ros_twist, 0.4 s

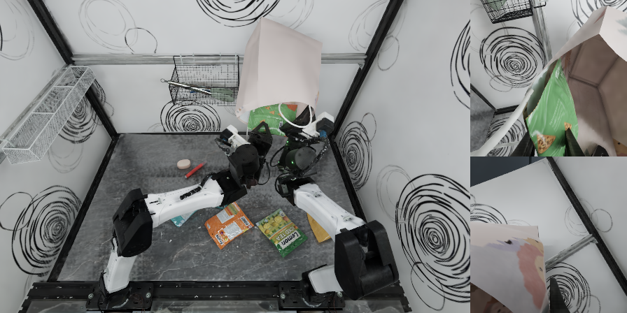R 403 -280 447, 80 -39 45, -15 -86 -48, 3. L 402 -151 375, 95 -28 12, -17 -16 97, 27. Camera -128 -61 879, 64 0 -77, -1 -100 0

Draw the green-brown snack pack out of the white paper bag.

right_twist: {linear: {x: 0.029, y: -0.007, z: -0.018}, angular: {x: 0.07, y: 0.33, z: 0.00}}
right_gripper: {position: 0.001}
left_twist: {linear: {x: 0.007, y: 0.000, z: -0.009}, angular: {x: 0.06, y: 0.33, z: 0.01}}
left_gripper: {position: 0.027}
